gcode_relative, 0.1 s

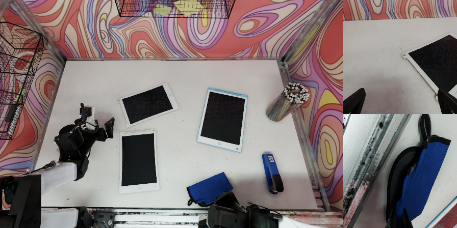R 79 -176 43, 37 18 -91, 77 49 40, 9. L 375 289 85, 89 -17 -42, -16 -99 5, 91. Camera 60 -14 815, 42 2 -91, 1 -100 -2

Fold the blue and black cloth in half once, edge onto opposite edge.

T1 G91 G1 X-0.7 Y0.1 Z-0.8 A0.2 B-0.2 C0.0 S0.0
